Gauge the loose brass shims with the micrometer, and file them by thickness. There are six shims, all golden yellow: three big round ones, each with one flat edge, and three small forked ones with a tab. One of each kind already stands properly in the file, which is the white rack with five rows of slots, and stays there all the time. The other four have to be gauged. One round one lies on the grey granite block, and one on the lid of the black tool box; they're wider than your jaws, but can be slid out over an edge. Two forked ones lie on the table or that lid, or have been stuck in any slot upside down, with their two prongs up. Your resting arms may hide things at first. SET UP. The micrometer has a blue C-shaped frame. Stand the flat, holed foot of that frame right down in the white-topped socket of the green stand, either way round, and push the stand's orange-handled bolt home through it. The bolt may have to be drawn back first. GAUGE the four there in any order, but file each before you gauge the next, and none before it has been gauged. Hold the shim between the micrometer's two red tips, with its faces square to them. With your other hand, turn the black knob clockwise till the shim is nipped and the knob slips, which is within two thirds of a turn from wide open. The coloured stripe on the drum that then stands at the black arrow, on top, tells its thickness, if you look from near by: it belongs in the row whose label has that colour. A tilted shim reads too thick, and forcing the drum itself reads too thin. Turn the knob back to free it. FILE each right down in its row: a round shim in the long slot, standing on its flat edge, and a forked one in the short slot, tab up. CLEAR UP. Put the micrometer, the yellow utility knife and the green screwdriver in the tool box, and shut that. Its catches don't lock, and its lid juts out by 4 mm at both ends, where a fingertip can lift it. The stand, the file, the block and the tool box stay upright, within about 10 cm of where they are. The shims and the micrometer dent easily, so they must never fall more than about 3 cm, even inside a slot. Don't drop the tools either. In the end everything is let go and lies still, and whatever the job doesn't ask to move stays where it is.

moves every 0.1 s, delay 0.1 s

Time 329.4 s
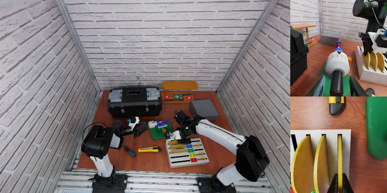C549 R551701324483598496488502599004 L499689346596502529529490405039

R503500499
R503500499
R502500499
R502499500
R502499500
R502499500
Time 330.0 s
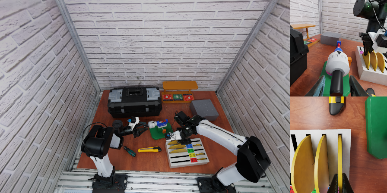C549 R551701324483598497488501599004 L499689346596502529529490405039

R502499500
R502499500
R502499500
R502499500
R502499500
R502500500
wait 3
R501500500500500499517
R501500500500500499517
R500500500500500500513
hold
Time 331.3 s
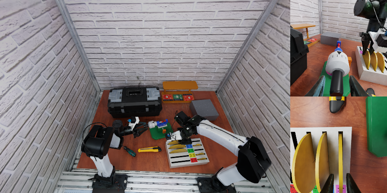C549 R552701324484599497488501599020 L499689346596502529529490405039

R498501501
R498501501
R498501501
R498501501
R498501501
R497501501
R498501500
R498501500
R498501499
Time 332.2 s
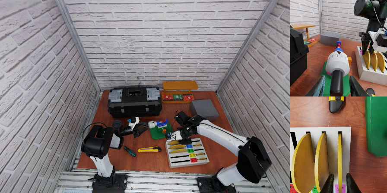C549 R552701324483599498488500599020 L499689346596502529529490405039

hold
hold
hold
hold
R501487500
R503473500
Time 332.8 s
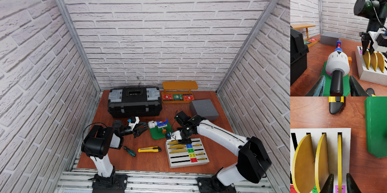C549 R551701324483598497488501599020 L499689346596502529529490405039

R502463500500503500500
R502461500500506500500
R501468497500513501505
R499474497500519502505
R495478500501524504506
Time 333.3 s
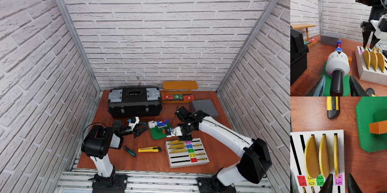C549 R551690326481598499496500600024 L499689346596502529529490405039

R491478505503527505500
R487479508505528506505
R485479511507529507500
R485481515509530507505
R484483518510530507500
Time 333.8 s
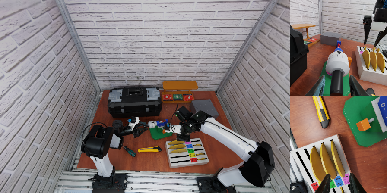C549 R547686326478597506527500596032 L499689346596502529529490405039

R485487519510530507506
R486490519510531508500
R487493519510531508505
R488495518510531508500
R488496518511531508500
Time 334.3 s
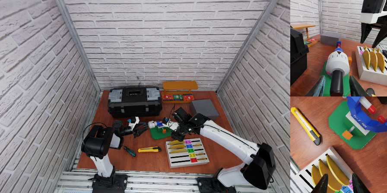C549 R541686330475595520557498582040 L499689346596502529529490405039

R488497518511532508500
R489498519511532508500
R489497520512532509500
R490500521512532509500
R490503520512532509500
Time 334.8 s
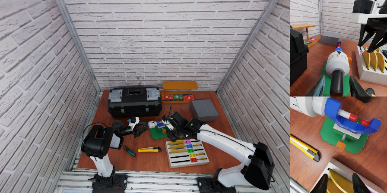C549 R536688332477592533579497562040 L499689346596502529529490405039

R491505519511529508500
R492505518510526507500
R493503517509522506500
R496499515508516504500
R497500512507512502500
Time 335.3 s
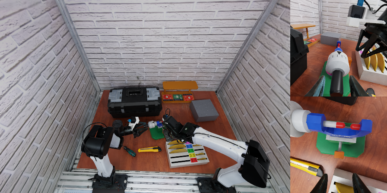C549 R532692335482588544593501536040 L499689346596502529529490405039

R498501510506509501500
R497503508506508500500
R497504507506507500500
R498502507506506500500
R499499507506505500500
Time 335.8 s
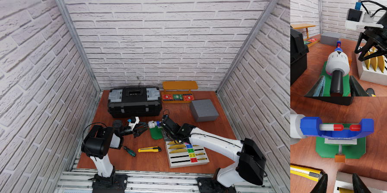C549 R531694336485588546595501531040 L499689346596502529529490405039

R500497507506504500500
R500497507506503500500
R501497507505503500500
R501497507505503499500
R501497506504503499500
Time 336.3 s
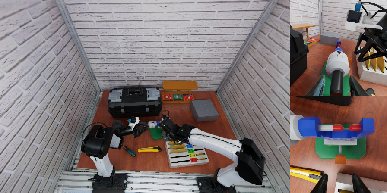C549 R531694336485587547596501529040 L499689346596502529529490405039

R500498504503502500500
R500498502
hold
hold
hold
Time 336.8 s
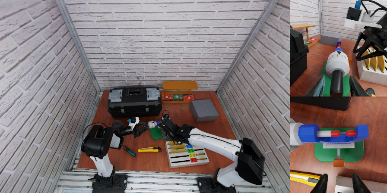C549 R531694338486585551596499527040 L499689346596502529529490405039

hold
R499507503
R497512507
R496515509
R497512508
R497509507
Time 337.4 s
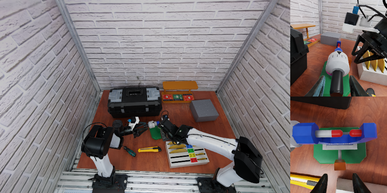C549 R530698339487586550596499527040 L499689346596502529529490405039

R498507508
R498509508
R499510508
R498510507
R498509507
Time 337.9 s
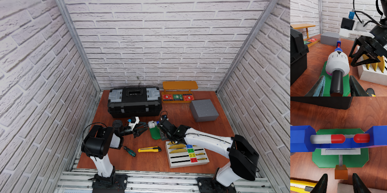C549 R529700341487585551596499526040 L499689346596502529529490405039

R498508505
R499505504
R500504502
R500503502
R500503502
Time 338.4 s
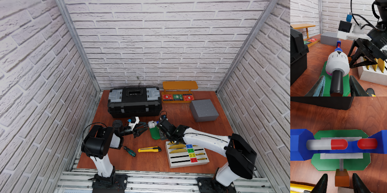C549 R529701342487585551596499526040 L499689346596502529529490405039

R501503502
R500503501
hold
hold
hold
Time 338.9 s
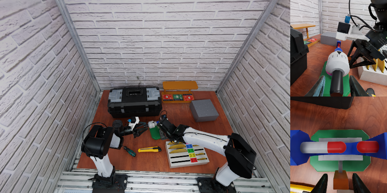C549 R529702342486585550596499528040 L499689346596502529529490405039

hold
hold
R500499500501501500460
R500499500501501500460
R500499500500501500481
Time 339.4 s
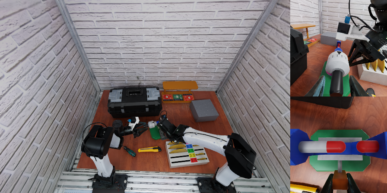C549 R529702342487585550596499527019 L499689346596502529529490405039

R500499501500501500481
R500499501500501500481
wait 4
R501499497
R502499493
R503499490
R505499487
R506499484
R507499482
R506499484
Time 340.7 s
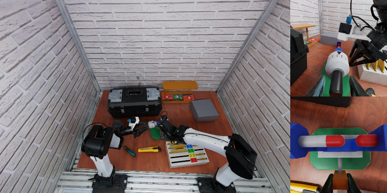C549 R530702341487585550596500526020 L499689346596502529529490405039

R505499485
R505499485
R506499486
R505499487
R505499489
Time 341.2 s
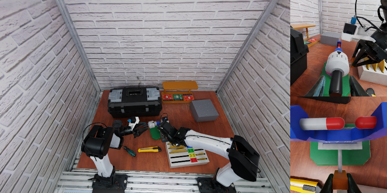C549 R530702338487585550597500526020 L499689346596502529529490405039

R504499490
R504499490
R504499490
R505499490500499499514
R505499490500499499505
